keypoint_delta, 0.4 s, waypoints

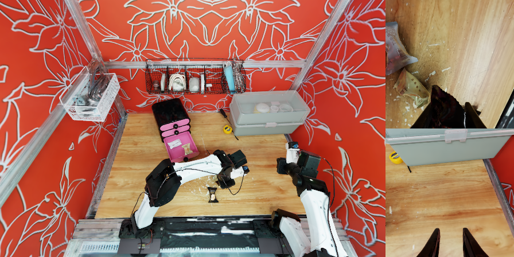R 432 713 387, 8 64 76, 99 -1 -10, 31. L 159 797 314, 20 98 5, 25 0 -97, 35. Camera 874, 0 77 64, 100 1 0

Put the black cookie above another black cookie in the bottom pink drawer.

R500500500504500499495500500 L371470606496502505497501496
